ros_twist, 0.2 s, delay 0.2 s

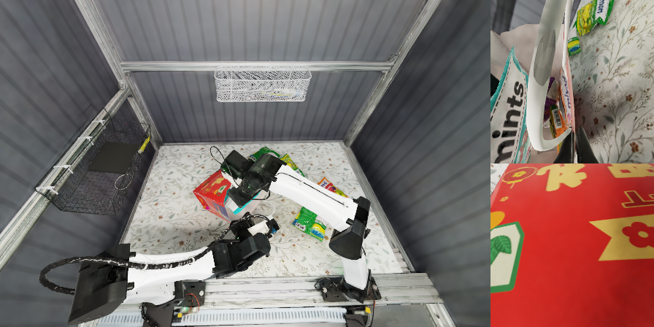R 274 72 208, 24 24 -94, 68 -73 -1, 48. L 221 48 154, 91 -17 -38, -42 -40 -82, 2. Camera -51 62 797, 63 -1 -78, -3 -100 0

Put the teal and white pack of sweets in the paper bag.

right_twist: {linear: {x: 0.010, y: 0.016, z: -0.011}, angular: {x: 0.00, y: 0.00, z: 0.00}}
right_gripper: {position: 0.043}
left_twist: {linear: {x: 0.000, y: 0.000, z: 0.000}, angular: {x: 0.00, y: 0.00, z: 0.00}}
left_gripper: {position: 0.000}
